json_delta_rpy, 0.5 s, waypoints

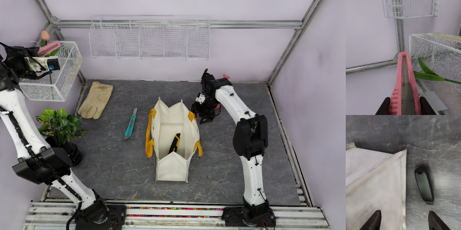R 405 -96 109, -11 41 -91, -3 -91 -41, 56. L 451 492 459, 94 -3 -33, -32 7 -94, 33. Camera -106 6 921, 55 1 -83, 2 -100 0

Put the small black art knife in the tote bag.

{"right": {"position": {"x": -8.1, "y": -16.9, "z": -14.3}, "rotation": {"roll": -6.9, "pitch": 2.5, "yaw": 3.5}}, "left": {"position": {"x": -0.7, "y": -0.7, "z": 3.0}, "rotation": {"roll": 0.1, "pitch": -0.6, "yaw": 0.0}, "grip": 0.00}}
